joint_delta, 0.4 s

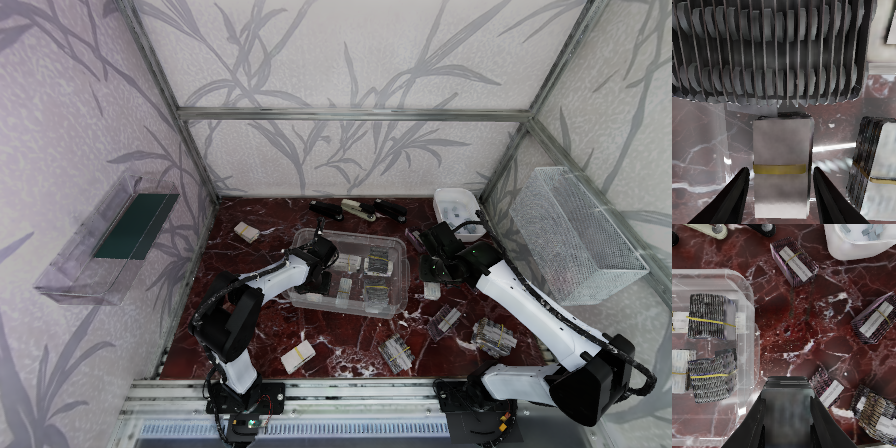R joints 29 75 69 -61 17 34, 278 -200 187, 46 -7 -88, -14 -99 0, 31. L joints -32 99 62 -40 -8 -24, 305 136 41, 26 -2 -97, -14 -99 -2, 58. Camera -120 76 883, 63 -1 -77, -1 -100 1

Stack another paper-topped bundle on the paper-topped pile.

R500500500500500500491 L481344568300527589502
